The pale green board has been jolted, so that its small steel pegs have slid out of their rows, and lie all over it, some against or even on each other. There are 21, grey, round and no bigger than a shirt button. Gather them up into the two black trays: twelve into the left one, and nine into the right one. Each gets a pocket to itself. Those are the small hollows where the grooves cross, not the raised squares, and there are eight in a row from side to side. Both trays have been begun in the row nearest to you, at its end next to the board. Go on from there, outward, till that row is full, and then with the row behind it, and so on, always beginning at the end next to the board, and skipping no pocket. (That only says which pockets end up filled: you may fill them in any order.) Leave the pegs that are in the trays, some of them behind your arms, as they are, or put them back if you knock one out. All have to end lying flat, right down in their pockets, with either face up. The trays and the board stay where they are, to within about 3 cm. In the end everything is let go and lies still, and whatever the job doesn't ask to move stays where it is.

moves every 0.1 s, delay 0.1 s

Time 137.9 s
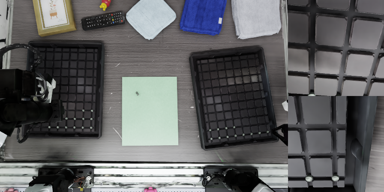C586 R619636230499600500600501510029 L432638247500600499599500510019

L575497520500473501500
L575497520500473501500
L575497519500473501500
L575496518500474501500
L575497516500475501500
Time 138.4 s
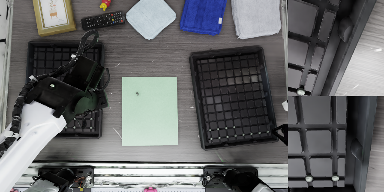C586 R619636230499600500600501510029 L465638255500600499595500531019

L570497513500475502500
L566498511499476502500
L549501507498477503500
L535505504498479503500
L515511498497484504500
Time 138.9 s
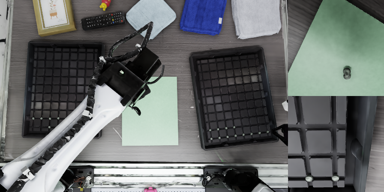C586 R619636230499600500600501510029 L494639263502600501586498551019

L505514496498488504500
L500513495499492503500
L500512496500495503500
L500510495500497503500
L500508496500498503500
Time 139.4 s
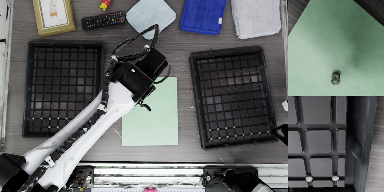C586 R619636230499600500600501510029 L497642263501600499579500561019

L500506496
L499506495499499503500
L498506495499500503500
L498506495499500503500
L498505496499500503500
L498503497
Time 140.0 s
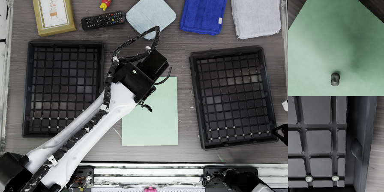C586 R619636230499600500600501510029 L497643262501600499579500562019

L498501499
L498499500
L498499500
L498499499
hold
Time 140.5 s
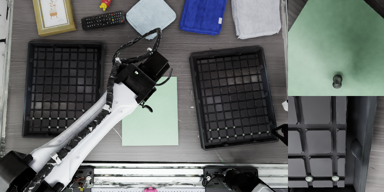C586 R619636230499600500600501510029 L497644262499600499579501562019

hold
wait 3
L501503500
L502507500500502500500
L502511500500503500500
L503514501501504499500
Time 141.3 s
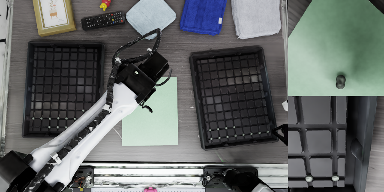C586 R619636230499600500600501510029 L497645262498600498579503562019

L503515501501505499500
L504513502501505499500
L505510503501504499500
L505508503501503499500
L503507502501502499500
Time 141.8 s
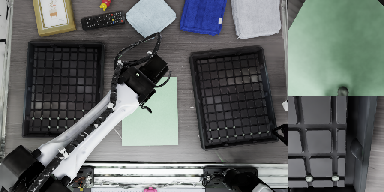C586 R619636230499600500600501510029 L497649261498600498580503560019

L503506502
L503505502
L503504502
L503504502
L502504502
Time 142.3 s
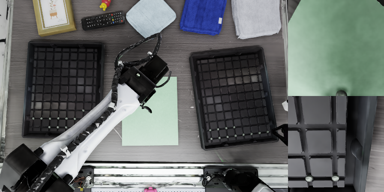C586 R619636230499600500600501510029 L497649261498600498580503560019

L502504502
L502504501
L501502501
hold
hold
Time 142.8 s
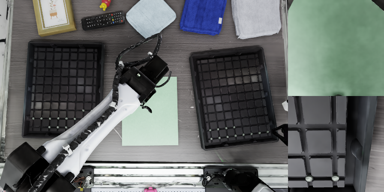C586 R619636230499600500600501510029 L497650262498600499581502559019

hold
L501500500500500499480
L501500500500500499480
L499500499500500500493
L499500498500500500494
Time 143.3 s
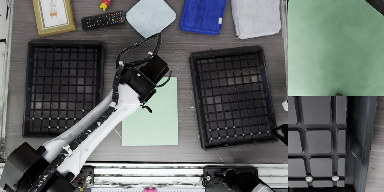C586 R619636230499600500600501510029 L498650262499600499581502558007

L499500499500500500494
L501500497
L502499495
L503499493
L504499492
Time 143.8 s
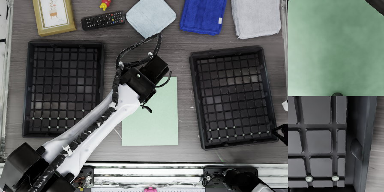C586 R619636230499600500600501510029 L498650262499600500581501558007

L505498490
L505498490
L505492490
L504487491
L502475492
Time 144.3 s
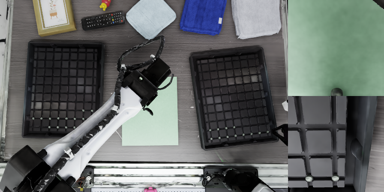C586 R619636230499600500600501510029 L498650261498600501582501557007

L500463495498499499494
L490453496500502498494
L481446496502505497494
L458451488502509497494
L438462482501512498494
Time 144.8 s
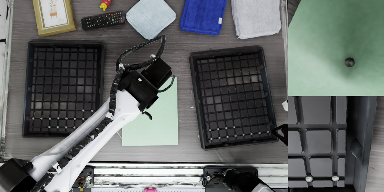C586 R619636230499600500600501510029 L496642257497600499585503553007

L420477477500514499494
L417484476500516499494
L418487478502518498494
L421487481504519496494
L422488482505521496494
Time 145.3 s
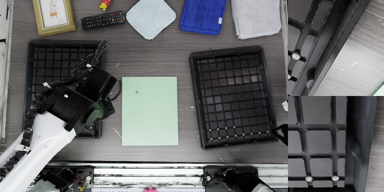C586 R619636230499600500600501510029 L462637246496600495591506542007

L421489481505522497494
L421491480504523498494
L420492479503524498494
L423492478502525499494
L428493478502527499494
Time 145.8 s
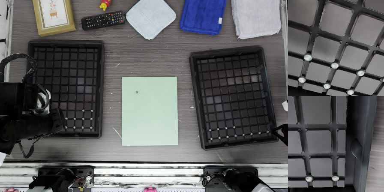C586 R619636230499600500600501510029 L427635237500600497596501528007

L445497483502528500494
L459500487503527500494
L477506495503522500494
L487509501504516501494
L493510505504510501494
